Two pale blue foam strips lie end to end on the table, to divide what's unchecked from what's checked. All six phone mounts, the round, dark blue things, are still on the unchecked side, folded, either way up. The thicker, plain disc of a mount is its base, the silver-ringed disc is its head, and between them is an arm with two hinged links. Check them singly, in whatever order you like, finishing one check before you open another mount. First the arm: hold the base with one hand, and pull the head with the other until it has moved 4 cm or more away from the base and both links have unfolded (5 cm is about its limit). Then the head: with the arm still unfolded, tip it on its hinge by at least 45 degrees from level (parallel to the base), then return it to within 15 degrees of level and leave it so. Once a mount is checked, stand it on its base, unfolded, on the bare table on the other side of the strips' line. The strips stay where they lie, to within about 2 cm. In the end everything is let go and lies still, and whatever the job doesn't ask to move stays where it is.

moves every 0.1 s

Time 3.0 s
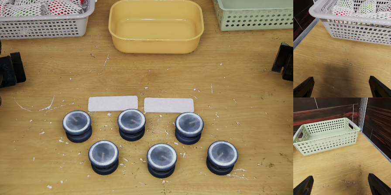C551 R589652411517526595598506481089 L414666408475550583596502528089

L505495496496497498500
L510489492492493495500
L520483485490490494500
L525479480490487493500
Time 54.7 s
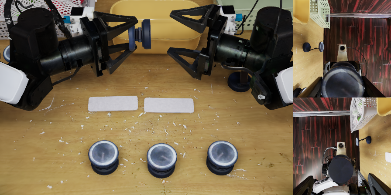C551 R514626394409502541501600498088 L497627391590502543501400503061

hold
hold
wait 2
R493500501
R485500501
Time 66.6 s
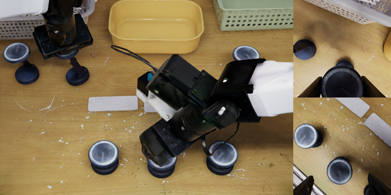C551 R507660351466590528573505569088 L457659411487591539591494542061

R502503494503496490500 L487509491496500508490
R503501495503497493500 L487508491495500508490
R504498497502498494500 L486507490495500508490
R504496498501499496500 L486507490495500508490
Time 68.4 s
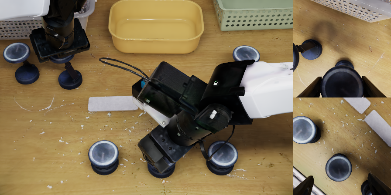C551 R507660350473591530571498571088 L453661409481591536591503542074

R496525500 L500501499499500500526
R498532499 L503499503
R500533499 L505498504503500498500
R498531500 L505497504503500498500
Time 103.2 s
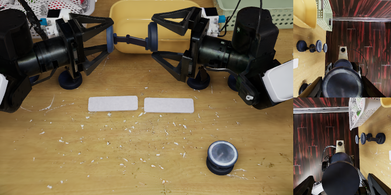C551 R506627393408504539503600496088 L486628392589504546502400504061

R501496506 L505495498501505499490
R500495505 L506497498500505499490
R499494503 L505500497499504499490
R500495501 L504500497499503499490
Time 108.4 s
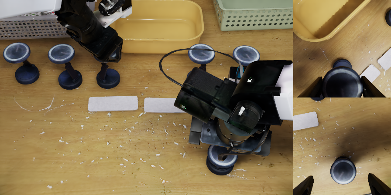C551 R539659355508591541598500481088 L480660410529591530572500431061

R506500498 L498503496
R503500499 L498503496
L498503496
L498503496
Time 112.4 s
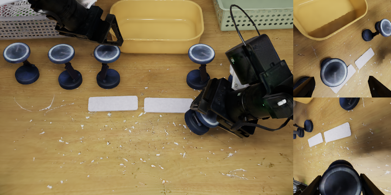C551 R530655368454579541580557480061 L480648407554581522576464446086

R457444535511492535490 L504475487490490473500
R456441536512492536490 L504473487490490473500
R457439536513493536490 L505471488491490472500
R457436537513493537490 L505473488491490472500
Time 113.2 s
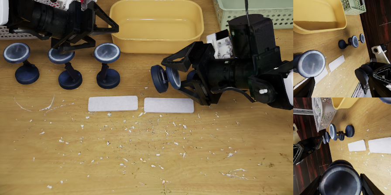C551 R513643384421545541542589484061 L481639402580554524560425472086

R469437527516495531490 L503475491495493478500
R467438530515495533490 L501477487493492476500
R474442523515495527490 L501479490495494481500
R477439518516495527490 L501475493496493480500
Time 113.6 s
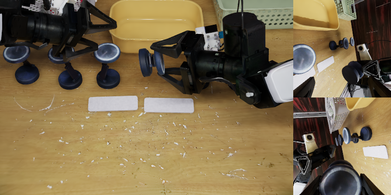C551 R506640391414528542523596484061 L482636399587542527547413483086

R478438514517496527490 L501474492496492478500
R482446510516496522490 L501476487494491476500
R487454505514496516490 L501474487494491474500
R492455502514496512490 L501475492497493480500
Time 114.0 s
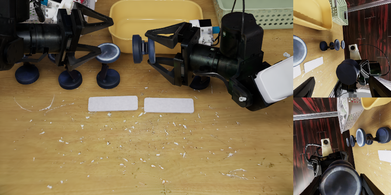C551 R503635394411514543510599487061 L482634396590527533531405496086

R494459501514496510490 L503474492498494481500
R494464501512496508490 L503474492499494482500
R495467501512496507490 L503478489499494483500
R496472501510497505490 L502482492500495487500
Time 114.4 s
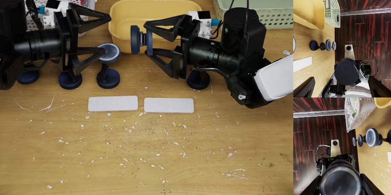C551 R502629394410507542505600493061 L483631394591516537516401502086

R498481500507498504490 L502482494500495488500
R500490500504499502490 L503483495501495488500
R501495500 L505486493499494488500
R501498501 L504489494499495490500
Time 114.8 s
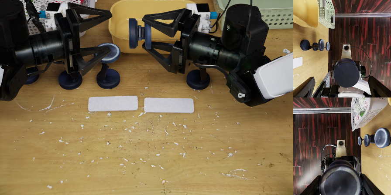C551 R501625394408502540502600498061 L485628392591508540507400504086

L501491496500496493500
L498494499501496495500
L497497498501497497500
L498499497
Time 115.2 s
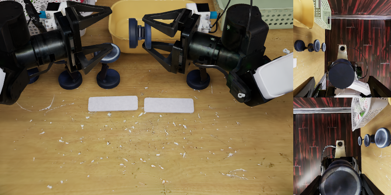C551 R501625394408502540502600498061 L485626392590504543502400504086

L498501497
L499500497
L499498498
L500497499
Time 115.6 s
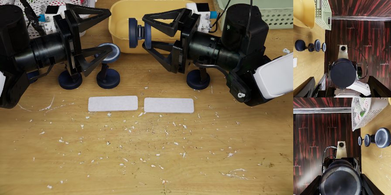C551 R501625394408502540502600498061 L485626392590503544502400504086

L500497499
L500498499
hold
hold
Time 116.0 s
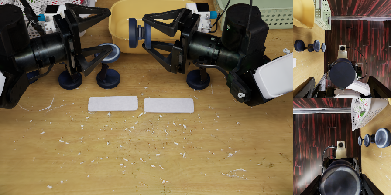C551 R501625394408502540502600498061 L485626392590503544501400504086

hold
hold
L507500500
L514500500
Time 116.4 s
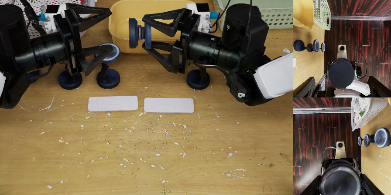C551 R501625394408503540502600498061 L486626391590503543501400503086

L520500501
L521499505
L521499509
L521499511500497500500
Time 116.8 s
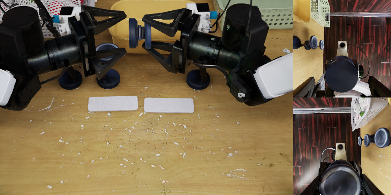C551 R501625394408503540502600498061 L493626389591503542502400504086

L516500510500497500500
L511500510500497500500
L506499510500497500500
L505498509
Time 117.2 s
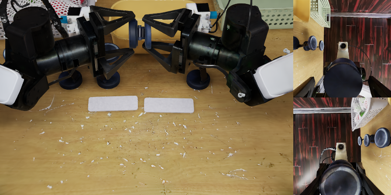C551 R501625394408503540502600498061 L496626390590503543502400504086

L504498508
L503499508
L503499508500499500460
L503499507500499500460
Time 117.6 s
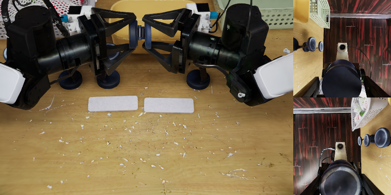C551 R501625394409503540502600498061 L497626391590503544502400504065

L502500505500500500460
L501499503500500500460
L501499503500500500460
L500499502500499500460
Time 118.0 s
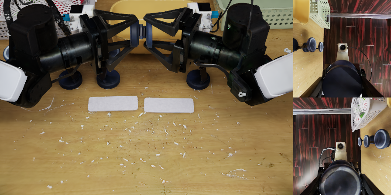C551 R502625395409503541502600498061 L497626392590503543502400504058

R502500496500498500490 L498499501500500500490
R505501494500497500490 L497499499
R513501494500497500490 L493499499500501500490
R520502493500496500490 L489500498
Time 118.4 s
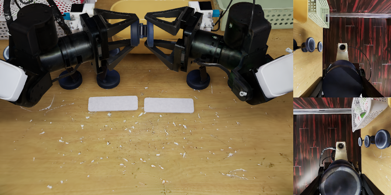C551 R503624395409502541502600499061 L498625391590502543501400503058

R527503493499497500490 L485502498
R529506494 L481504499
R527509496499499499490 L482504498
R525513500499501498490 L482504496499499501490
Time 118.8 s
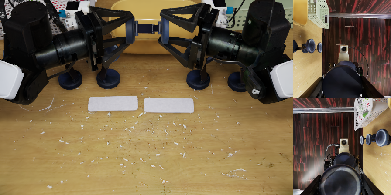C551 R510622394408500538499600499061 L495625393590502543501400503058

R520514501499502497490 L484504496
R516513501498503497490 L485505497
R516522505496507493490 L484514501496493506490
R517532510494512488490 L481524505493488512490
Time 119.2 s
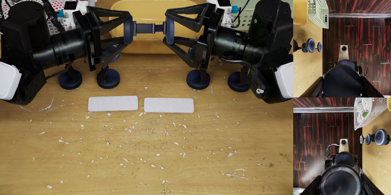C551 R512621393408501538500600499061 L494625392590503543502400503058

R519536513493518484490 L480525503492483517490
R520537514494522480490 L479524503493479520490
R520533514496524478490 L479519502495477521490
R521531515497526477490 L479516502496476522490
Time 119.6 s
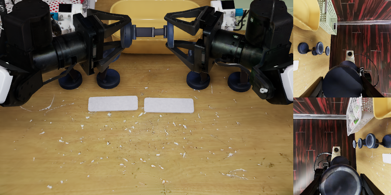C551 R512624393413512548512599497061 L493626390583516554515401506058

R522530517497527476490 L481513502497476522490
R522527518498527476490 L482508502498476522490
R520523517499523479490 L485504501499480518490
R517520514499519483490 L487503501500484514490
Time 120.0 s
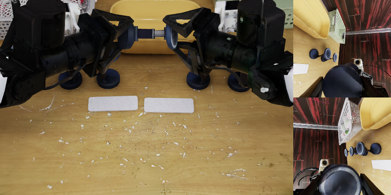C551 R513625394425523561526596496061 L493625389569528566529405509058

R515518512499516486490 L489502500500488511490
R515516511499513489490 L489502500500491508490
R513513509499510491490 L491498499501495505490
R511510508500508493490 L493496498502497503490
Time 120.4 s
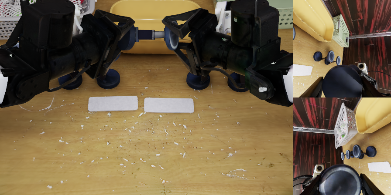C551 R513626394429527565531595494061 L493626389563532570534407512058

R509509507500507493490 L496494497502498503490
R508508507500506494490 L498492496502499502490
R508508506500506495490 L498492496
R508508506500505495490 L497493496
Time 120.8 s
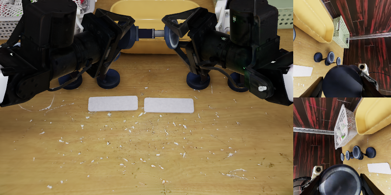C551 R513626395430528566532595494061 L493625389562532572535407512058

R508509506500505495490 L497494496
R509509506499506495490 L497494496
R508509506499505495490 L497494497
R509509506499506496490 L497494497
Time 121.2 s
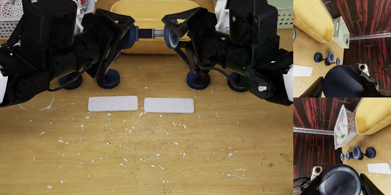C551 R513625394431528567533594495061 L493625389561532572535407512058

R508509506499505496490 L497495497
R508510505499505496490 L498496498
R509511506499505496490 L499497498
R509511506499505496490 L500497499
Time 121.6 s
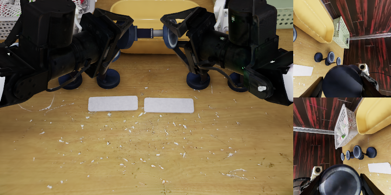C551 R513625394430528566533594495061 L493624388561533572536407512058

R509511506499505496490 L500497499
R504505503500500500490 L505491496503507495490
R498499501501495505490 L510486494504513491490
R496496499502489510490 L511484493505518486490
R493495497502484514490 L510485493505522482490
R493498493500482516490 L508491493504523480490
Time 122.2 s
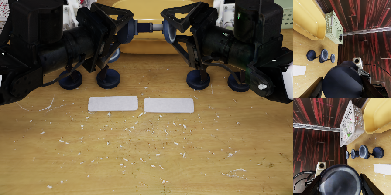C551 R512622395424519562525597501061 L493621389572524565528404504058

R494499491499481516490 L507495495503523479490
R495498489498480517490 L506496496502523479490
R494494487499479518490 L504493496503522479490
R495493486498480518490 L501495497502519480490
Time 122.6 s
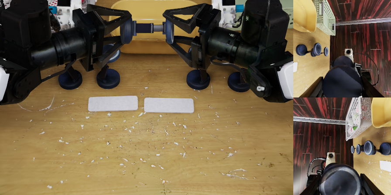C551 R512624396415510551513599502061 L494622390585512551513401501058

R495492485498481517490 L499498499501516482490
R497497487497486513490 L497505502499510487490
R498502490496490509490 L495512505497504492490
R498501490496492506490 L495509503497501495490
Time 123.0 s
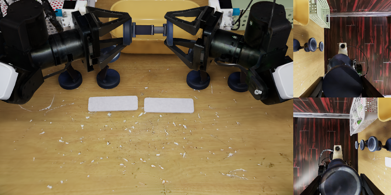C551 R512625396410504544505600501061 L494624391591504542504400501058

R497499491497494505490 L495506502497499497490
R497498491497494504490 L495505502498499497531
R497499491497495504490 L495505502498498497531
R497499491497495504490 L495506502498498498528
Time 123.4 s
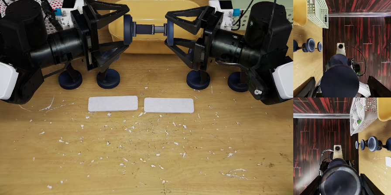C551 R512625396410503544504600500061 L493623392591502542501400501086

R496499490498494504490 L496509501497499499500
R496500490499494503490 L497512500496500500500
R497500491499494502490 L498511500497500500500
R497500493500496501490 L492508500
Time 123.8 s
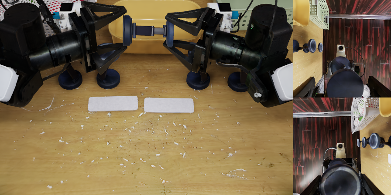C551 R512625395409501541501600498061 L492625392590502543500400503086

R498499496 L484503500
R498492500 L479500502
R498484504 L480498500501501500500
R497473508501498494490 L485495498501501500500
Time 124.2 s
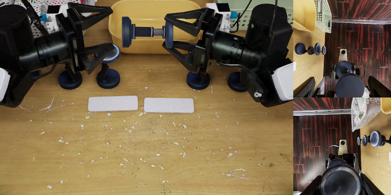C551 R511624395408502539501600497061 L485628395588503547501400505086

R496462511504497489490 L487494497
R495457512508495483490 L489492498502501500500
R496466510507494477490 L489494500
R496479509505493472490 L492495500501501500500
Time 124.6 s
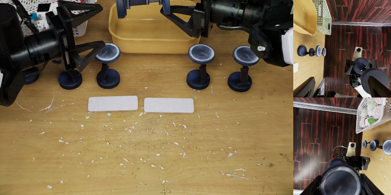C551 R508606400407508536512599510061 L481627396587502548500400505086

R497487508503492469490 L493496500
R496493509503492468490 L494496500501500500500
R496500511501492467490 L495496501
R496522511500492467490 L496496501501500500500
